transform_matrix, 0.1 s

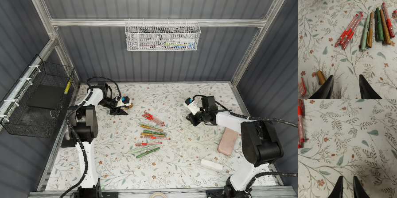R 410 -181 55, 49 41 -77, 63 -78 -1, 18. L 449 187 83, 5 -73 -68, -98 8 -17, 45. Camera -134 61 877, 64 -1 -77, -2 -100 -1
right matrix: 0.606 0.626 0.491 0.410 0.477 -0.780 0.406 -0.181 0.637 -0.012 -0.771 0.055; gripper: 0.018
left matrix: -0.180 -0.982 0.053 0.449 -0.674 0.084 -0.734 0.187 0.716 -0.168 -0.677 0.083; gripper: 0.045

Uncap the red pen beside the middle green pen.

right matrix: 0.562 0.676 0.477 0.410 0.516 -0.737 0.437 -0.142 0.647 0.001 -0.763 0.061
left matrix: -0.190 -0.981 0.044 0.445 -0.656 0.094 -0.749 0.184 0.730 -0.172 -0.662 0.091
